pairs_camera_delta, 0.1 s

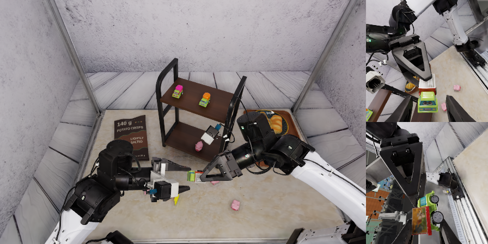R 59 148 577, -89 45 0, 7 12 99, 31. L 6 150 560, 97 7 22, -6 100 -3, 42. Camera 893, 0 -67 -74

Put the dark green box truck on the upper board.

R: position x=+0 y=+0 z=+0 grip=-4 | L: position x=+17 y=-5 z=+6 rotation rx=+0.3 ry=-0.8 rz=-2.4 grip=-1
